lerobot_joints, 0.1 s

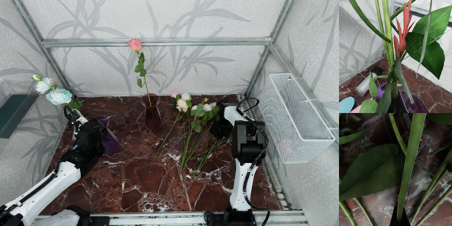R joints -2 124 93 -59 0 32, 406 -322 13, -2 0 -100, -56 -83 1, 1. L joints -22 65 42 8 -52 -27, 355 297 264, 86 49 -17, 52 -82 24, 1. Camera -114 -51 882, 63 -1 -78, -2 -100 0
{"right_j1.pos": -2.3, "right_j2.pos": 124.2, "right_j3.pos": 92.7, "right_j4.pos": -58.7, "right_j5.pos": 0.2, "right_j6.pos": 32.1, "right_grip.pos": 1, "left_j1.pos": -22.1, "left_j2.pos": 64.9, "left_j3.pos": 41.7, "left_j4.pos": 7.7, "left_j5.pos": -51.7, "left_j6.pos": -26.6, "left_grip.pos": 1}

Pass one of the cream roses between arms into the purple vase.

{"right_j1.pos": -2.3, "right_j2.pos": 124.2, "right_j3.pos": 92.7, "right_j4.pos": -58.7, "right_j5.pos": 0.2, "right_j6.pos": 32.1, "right_grip.pos": 0, "left_j1.pos": -22.0, "left_j2.pos": 64.7, "left_j3.pos": 41.6, "left_j4.pos": 7.0, "left_j5.pos": -51.6, "left_j6.pos": -26.3, "left_grip.pos": 0}
